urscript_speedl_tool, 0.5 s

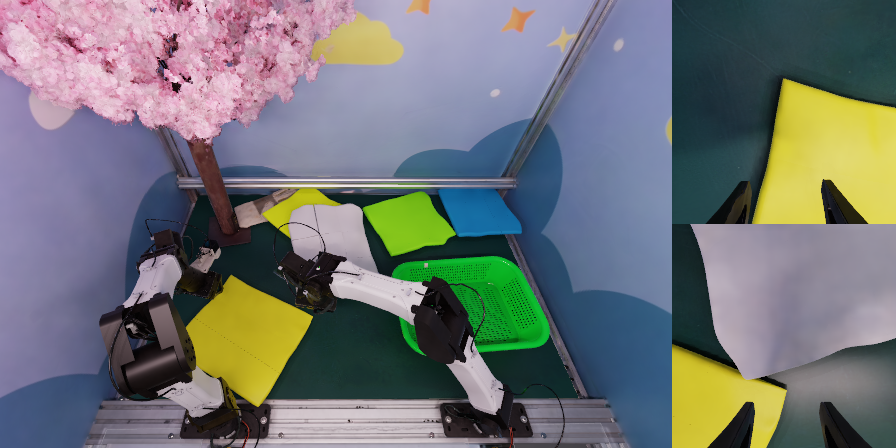R -49 808 393, -10 96 26, 98 13 -12, 50. L -345 802 429, 13 95 29, 97 -6 -24, 52. Camera 879, 1 77 64, 100 -1 0

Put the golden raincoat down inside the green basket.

speedl(in_tool([-0.231, -0.062, -0.025, -0.08, -0.11, 0.37]), a=5) # right
rq_move(112) # right
speedl(in_tool([-0.059, -0.035, -0.012, -0.06, -0.05, 0.14]), a=5) # left
rq_move(110) # left
